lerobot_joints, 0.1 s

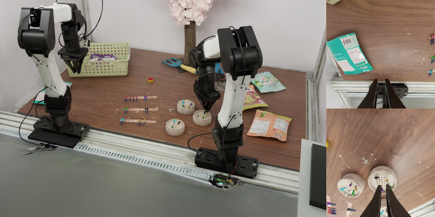R joints 32 83 49 -51 6 83, 222 -188 62, 14 -3 -99, -78 -62 -9, 11. L joints 10 75 61 -74 0 11, 211 343 141, 4 0 -100, 0 -100 0, 15. Camera -916 -390 828, 79 26 -56, 31 -95 0
{"right_j1.pos": 31.8, "right_j2.pos": 82.6, "right_j3.pos": 49.4, "right_j4.pos": -50.8, "right_j5.pos": 5.8, "right_j6.pos": 82.8, "right_grip.pos": 12, "left_j1.pos": 10.1, "left_j2.pos": 74.6, "left_j3.pos": 61.2, "left_j4.pos": -73.8, "left_j5.pos": 0.5, "left_j6.pos": 10.6, "left_grip.pos": 16}

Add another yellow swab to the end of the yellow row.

{"right_j1.pos": 31.8, "right_j2.pos": 83.7, "right_j3.pos": 49.4, "right_j4.pos": -50.5, "right_j5.pos": 5.5, "right_j6.pos": 81.9, "right_grip.pos": 12, "left_j1.pos": 10.1, "left_j2.pos": 74.6, "left_j3.pos": 61.2, "left_j4.pos": -73.8, "left_j5.pos": 0.5, "left_j6.pos": 10.6, "left_grip.pos": 17}
